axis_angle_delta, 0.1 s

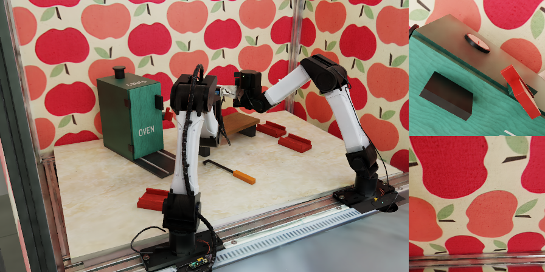R 559 -178 222, 93 -37 0, 0 0 100, 91. L 457 126 190, 95 31 3, 21 -53 -82, 73. Camera -699 577 632, 83 -40 -40, -43 -90 0

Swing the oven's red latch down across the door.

right position: 0.0 0.0 0.0; rotation: 0.19 -0.37 0.91 0.1; gripper: 9.2
left position: -0.3 -0.9 -1.6; rotation: -0.97 -0.26 -0.01 14.5; gripper: 6.7
